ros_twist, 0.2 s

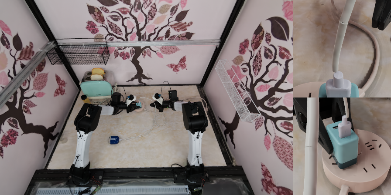R 461 -95 82, 21 92 -34, 98 -22 0, 0. L 478 15 54, 24 -92 -32, -97 -25 -1, 26. Camera -123 -56 869, 64 0 -77, -2 -100 -1

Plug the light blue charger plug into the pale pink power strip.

right_twist: {linear: {x: 0.000, y: 0.000, z: 0.000}, angular: {x: 0.00, y: 0.00, z: 0.00}}
right_gripper: {position: 0.000}
left_twist: {linear: {x: 0.000, y: 0.000, z: 0.000}, angular: {x: 0.00, y: -0.02, z: 0.00}}
left_gripper: {position: 0.000}
